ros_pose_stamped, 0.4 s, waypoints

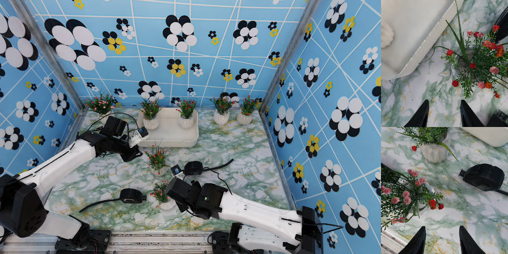R 151 -86 152, 48 25 -84, 54 -84 6, 42. L 328 127 152, 35 -40 -85, -80 -60 -5, 41. Camera -101 -96 873, 62 -1 -78, 2 -100 3
right_pose: {position: {x: 0.1513, y: -0.0862, z: 0.1521}, orientation: {x: -0.917, y: -0.280, z: -0.278, w: 0.053}}
right_gripper: {position: 0.0423}
left_pose: {position: {x: 0.3277, y: 0.1265, z: 0.1516}, orientation: {x: 0.856, y: -0.437, z: 0.255, w: 0.103}}
left_gripper: {position: 0.0406}

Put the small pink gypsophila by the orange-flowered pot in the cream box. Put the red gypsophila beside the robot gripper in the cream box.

right_pose: {position: {x: 0.1936, y: -0.0370, z: 0.1094}, orientation: {x: -0.917, y: -0.285, z: -0.274, w: 0.055}}
right_gripper: {position: 0.0425}
left_pose: {position: {x: 0.3536, y: 0.0681, z: 0.1091}, orientation: {x: 0.857, y: -0.436, z: 0.257, w: 0.102}}
left_gripper: {position: 0.0416}
